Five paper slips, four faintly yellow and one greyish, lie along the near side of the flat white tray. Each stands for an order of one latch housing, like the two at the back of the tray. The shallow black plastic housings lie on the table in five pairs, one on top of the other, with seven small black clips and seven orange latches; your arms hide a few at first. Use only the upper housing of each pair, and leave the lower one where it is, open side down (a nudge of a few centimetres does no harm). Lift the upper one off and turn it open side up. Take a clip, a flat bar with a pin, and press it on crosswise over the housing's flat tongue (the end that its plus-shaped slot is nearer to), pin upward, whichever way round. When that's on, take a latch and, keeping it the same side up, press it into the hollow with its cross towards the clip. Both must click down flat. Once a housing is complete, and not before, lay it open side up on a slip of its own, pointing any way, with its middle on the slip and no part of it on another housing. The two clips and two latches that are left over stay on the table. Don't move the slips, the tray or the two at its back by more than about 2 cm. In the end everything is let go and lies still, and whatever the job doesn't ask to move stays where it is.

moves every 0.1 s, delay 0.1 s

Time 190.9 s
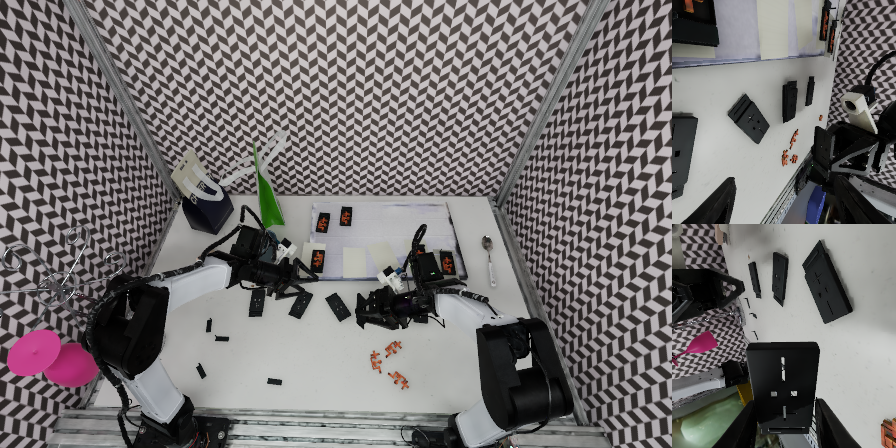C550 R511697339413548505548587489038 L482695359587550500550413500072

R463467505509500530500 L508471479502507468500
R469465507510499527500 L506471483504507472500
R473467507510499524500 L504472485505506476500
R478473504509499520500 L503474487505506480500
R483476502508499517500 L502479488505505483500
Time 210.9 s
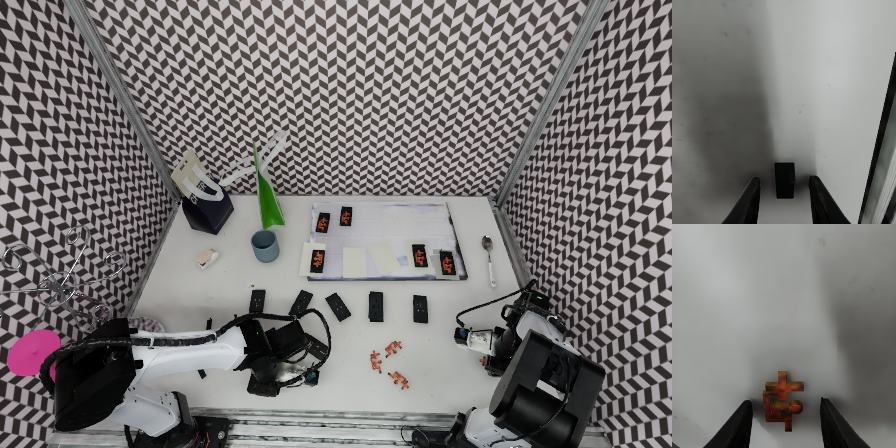C550 R595721315500600500542500591046 L459721309500600501485501401036

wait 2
L499503500
L499505500
L499505500500500501494
L498505500499500501494
L498505500500500501489
L498505500500500501489
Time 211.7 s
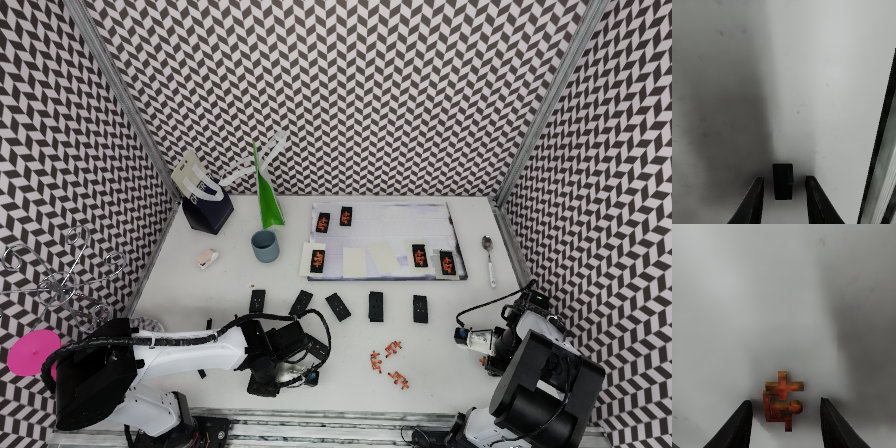C550 R595721315500600500542500591046 L459721309500600500485500401030

L498505500500500501489
L498505500500500501489
L498504500499500501490
L497502500499499501492
L497501500500499501494
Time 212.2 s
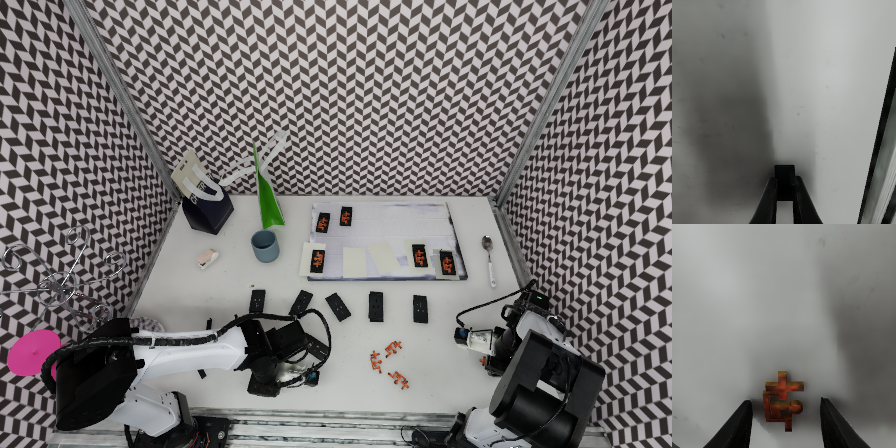C550 R595721315500600500542500591046 L459721309500600500485500401012

L497501500500500502495
L497502500500500502495
L497498500500500501504
L498494500
L498483500
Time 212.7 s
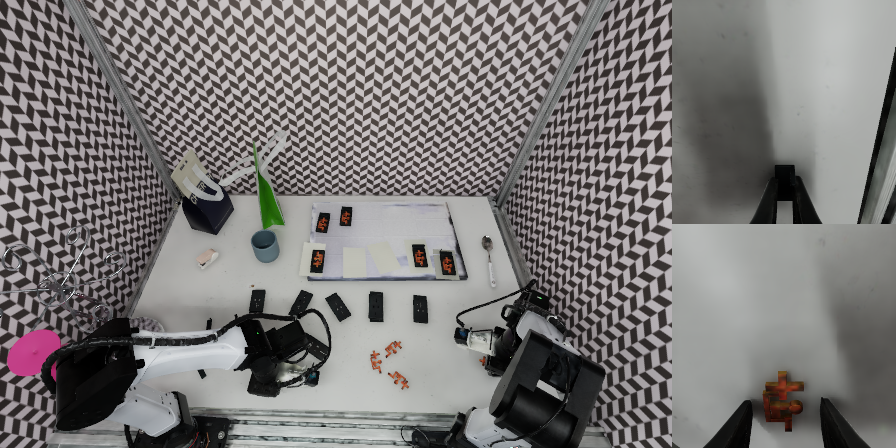C550 R595721315500600500542500591046 L459721309500600500485500401012

L498471500
L500459501500499500500
L503451503501498499500
L504458506500493499500
L502468508499488500500
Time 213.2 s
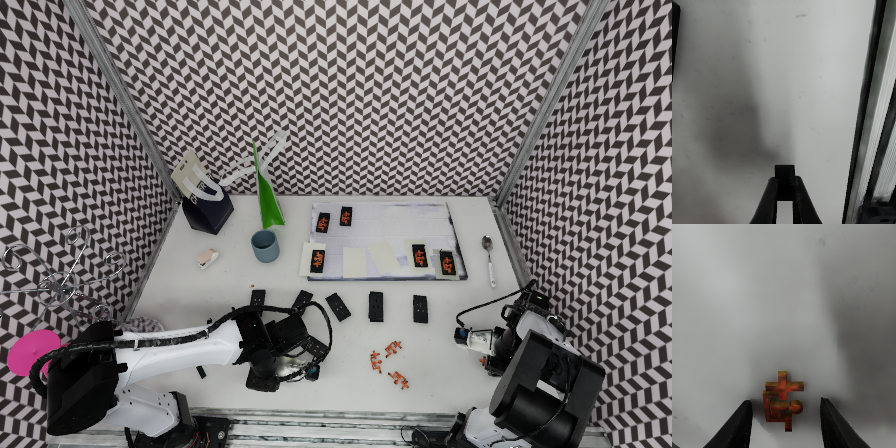C550 R595721315500600500542500591046 L460712310499600501486501401012

L503482512499482501500
L506490516499477501500
L510496519499474500500
L512496521500473500500
L515495523501472498500
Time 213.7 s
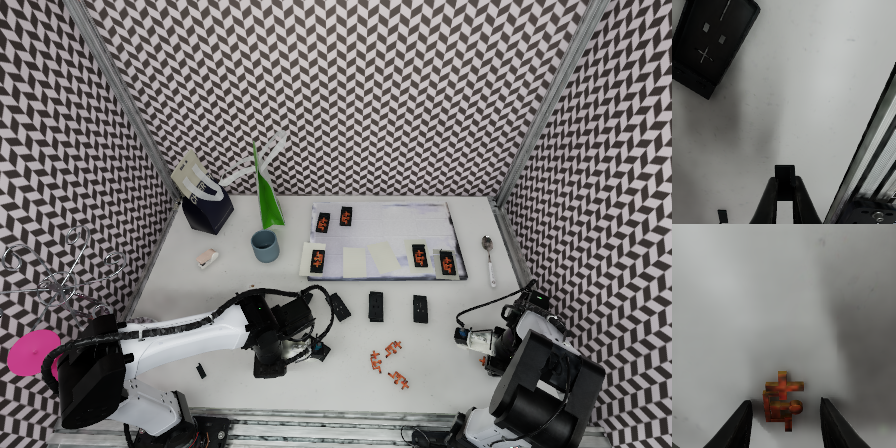C550 R595721315500600500542500591046 L462708315497600499510500400012

L518495524502472498500
L518496525502471497500
L518496525502471497500
L517496525502471497500
L518496526502471497500
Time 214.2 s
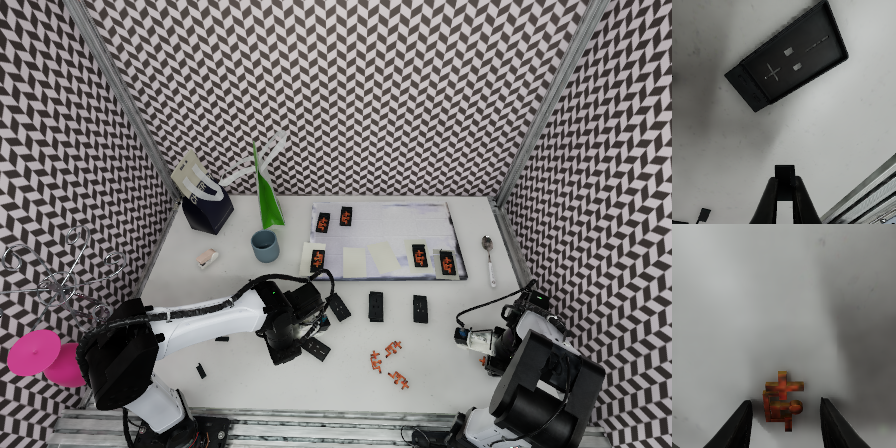C550 R595721315500600500542500591046 L467710323496600499543500410012

L517496524502472498500
L516496522502475498500
L513495519501478498500
L511494516501482498500
L510494514501484498500
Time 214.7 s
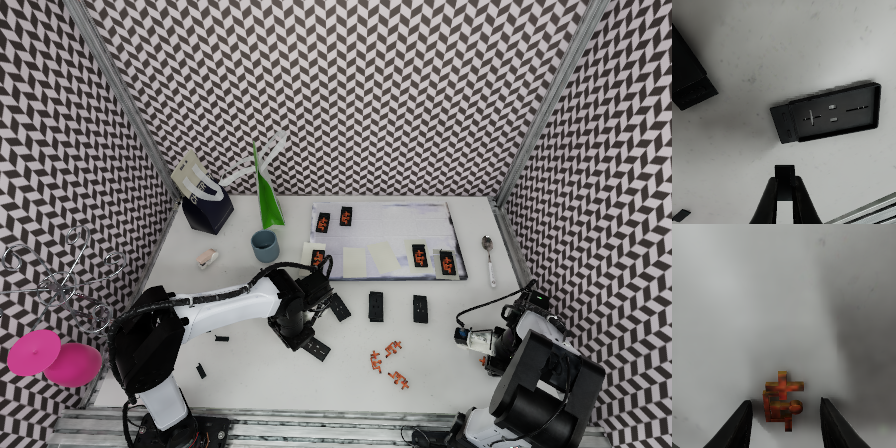C550 R595721315500600500542500591046 L471711330497600499568501427012

L509494512501487498500
L509494511501488498500
L507494509501491498500
L507494509501491498500
L507494509501492498500
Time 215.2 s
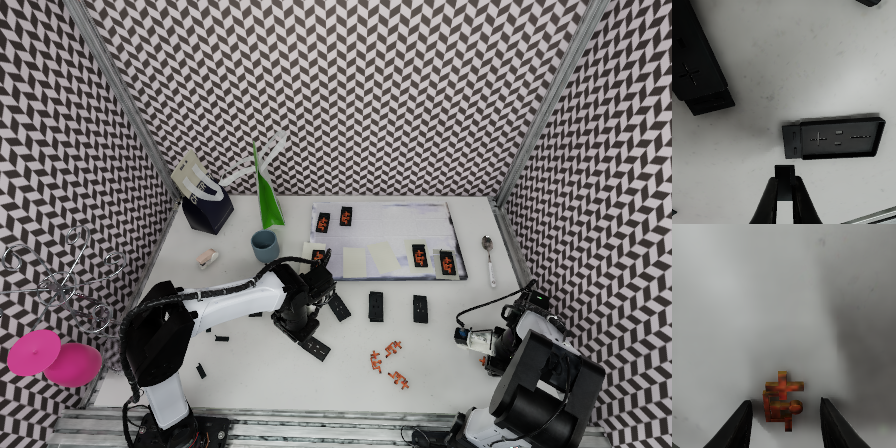C550 R595721315500600500542500591046 L473712333497600499578502437012

L507493508501494498500
L506493507501496498500
L505493505501497498500
L504493505
L504493505
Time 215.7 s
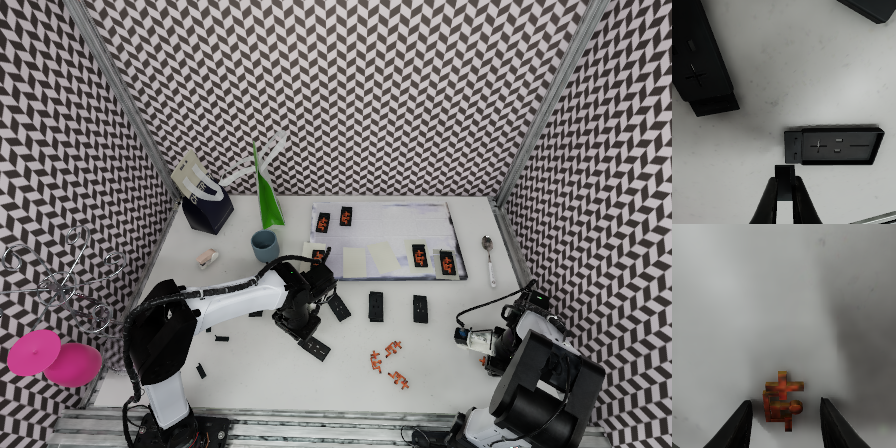C550 R595721315500600500542500591046 L474712334497600499581502441012

L504493505
L503494503
L501497501
L500499498
hold
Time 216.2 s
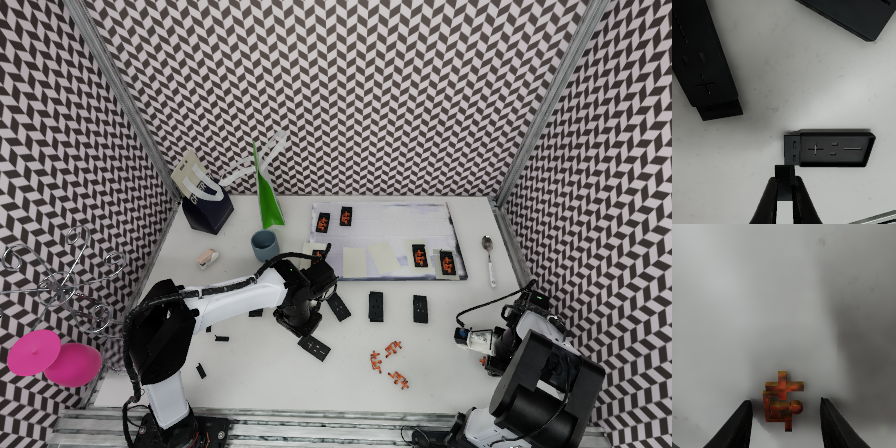C550 R595721315500600500542500591046 L475711336499600501582501443012

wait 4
L501503498500502500500
L502507497
L502513496
L502520496500503500500
L500523495
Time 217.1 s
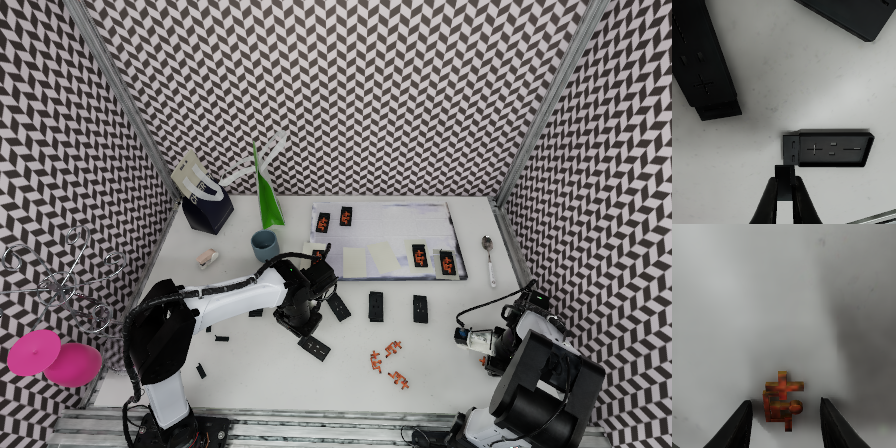C550 R595721315500600500542500591046 L475711336500600500582501443012

L500523495
L500520495
L499518495
L498518494
L497519493
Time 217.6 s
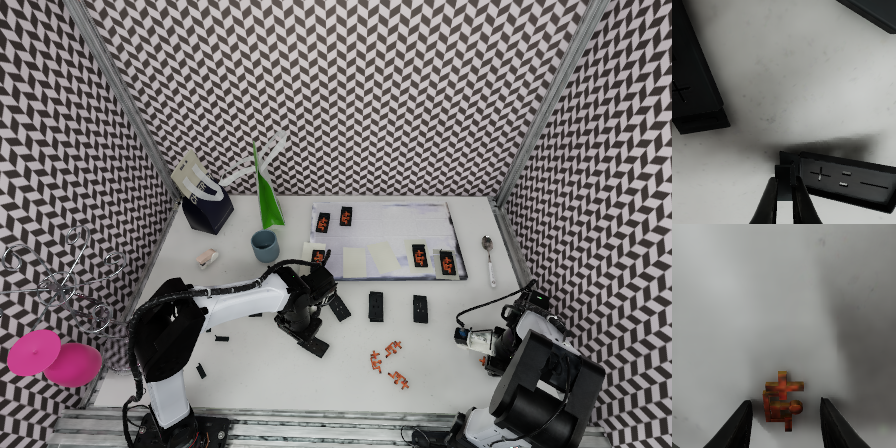C550 R595721315500600500542500591046 L475717335500600500582500443012

L496519494
L492521494500502502500
L490523493500502503500
L490521493500502503500
L488523492499502504500
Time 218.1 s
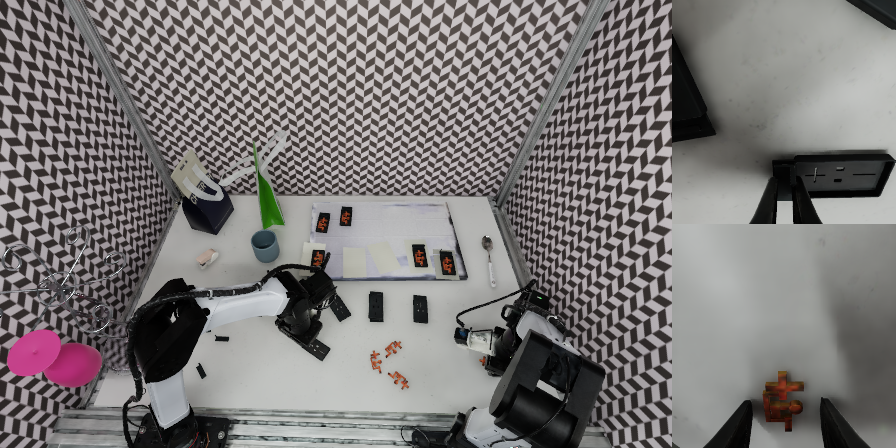C550 R595721315500600500542500591046 L476719334503600500582498442012

L488525491499502505500
L487528490498502505500
L486530490498502505500
L486530490498502506500
L486530490497502506500
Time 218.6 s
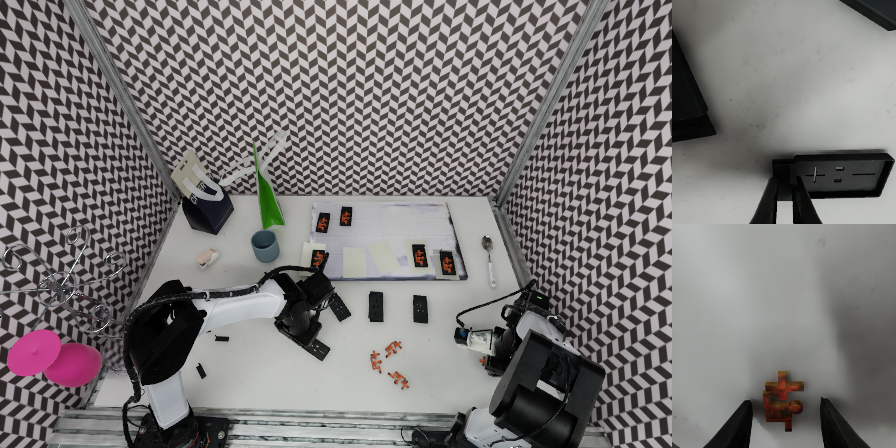C550 R595721315500600500542500591046 L476719334505600502582497442012

L486530490497502507500
L486530490497502507500
L486530490497502507500
L486530490497502507500
L486529490497502507500
L486529490497502507500
L488521491497502507507
L490513493497502507500
L492505495497502507500
L495497497497502506500
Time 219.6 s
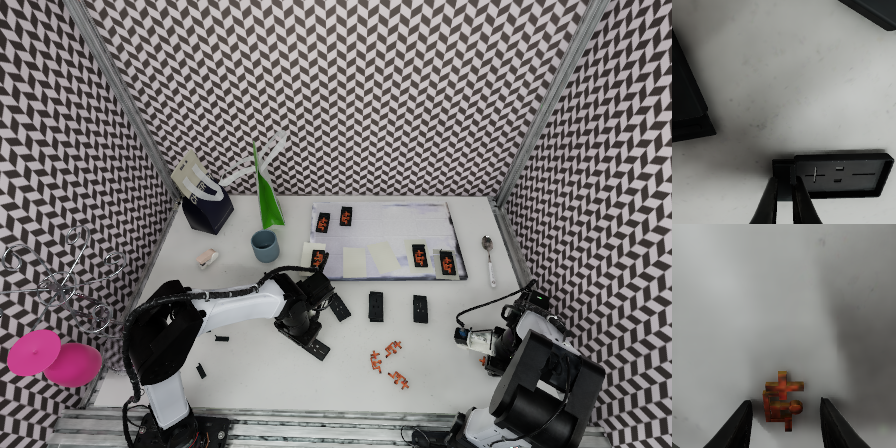C550 R595721315500600500542500591046 L476719334504600501582497442012

R500501499500500500495 L495497497498502505521
R500501499500500500495 L495498497499502504521
R499500499499500500494 L496501497500502503513
R499500499499500500494 L497501498500502503500
R500500499499500500494 L498501499
